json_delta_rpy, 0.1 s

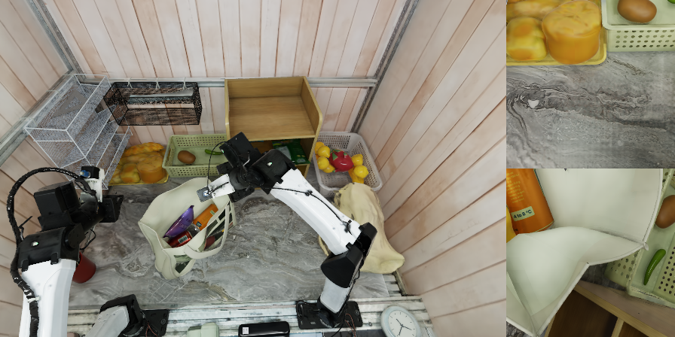R 310 6 304, 43 45 -78, 71 37 60, 65. L 273 336 294, 81 0 -58, 0 -100 0, 40. Camera -119 -55 879, 64 -3 -77, -4 -100 0

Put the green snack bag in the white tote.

{"right": {"position": {"x": 3.9, "y": -13.6, "z": -1.4}, "rotation": {"roll": 0.2, "pitch": -1.1, "yaw": -1.3}, "grip": 0.72}}
